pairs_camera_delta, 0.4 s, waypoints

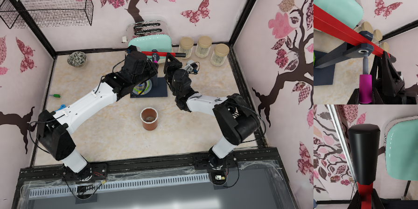R 55 -220 843, -21 -90 40, -11 42 90, 16. L -10 -164 799, 47 -43 77, 70 -34 -63, 15. Camera 915, -1 -45 -89

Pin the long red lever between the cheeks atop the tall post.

R: position x=-1 y=+0 z=-1 rotation rx=+0.1 ry=+0.3 rz=+0.4 grip=-16 | L: position x=-3 y=-4 z=+2 rotation rx=+0.3 ry=-1.0 rz=-1.5 grip=-15
